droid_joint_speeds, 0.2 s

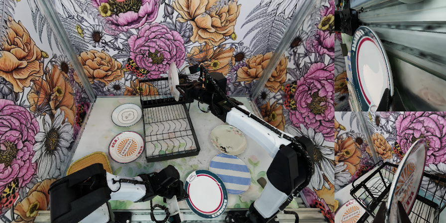R joints 27 103 91 0 -20 5, 473 -5 334, 67 71 -21, 69 -70 -17, 16. L joints -63 90 26 15 24 103, 89 -28 31, -9 -73 -68, -11 68 -72, 6. Camera -65 57 794, 65 -1 -76, -1 -100 0

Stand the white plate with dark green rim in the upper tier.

[-0.01, -0.06, -0.08, 0.02, -0.03, -0.02, 0.79, 0.01, 0.01, 0.02, -0.03, 0.01, 0.02, 1.00]
